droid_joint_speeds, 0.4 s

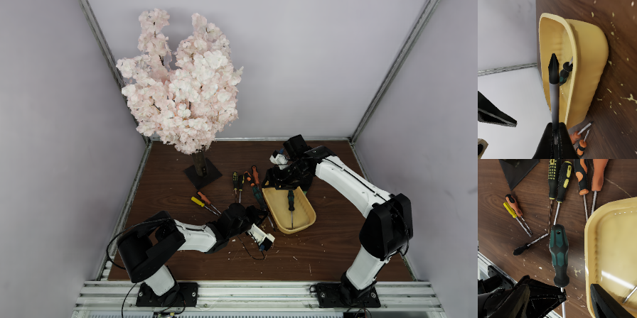R joints 26 101 90 -56 -25 21, 336 -60 180, 9 52 -85, 20 -85 -49, 62. L joints -51 93 31 41 5 96, 253 -35 107, 50 -78 -38, -16 35 -92, 5. Camera -116 65 881, 64 0 -77, 0 -100 0

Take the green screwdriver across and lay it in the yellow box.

[0.00, 0.00, 0.00, 0.00, 0.00, 0.00, 0.32, 0.00, 0.00, 0.01, -0.02, 0.00, 0.00, 1.00]
